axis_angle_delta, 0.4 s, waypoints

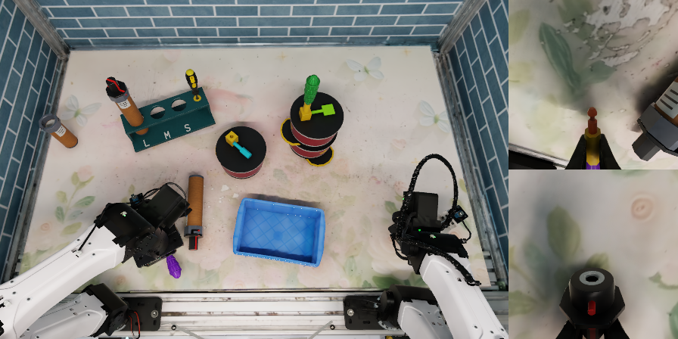R 166 -386 14, 23 -39 -89, -86 -50 0, 20. L 141 199 41, 4 1 -100, 47 -88 1, 14. Camera 10 -12 845, 37 1 -93, 0 -100 -1

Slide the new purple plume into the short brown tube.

right position: -0.1 0.1 2.1; rotation: 0.05 0.88 0.48 1.4; gripper: 1.2
left position: 0.0 0.0 0.0; rotation: 0.63 0.78 0.00 0.1; gripper: 1.2
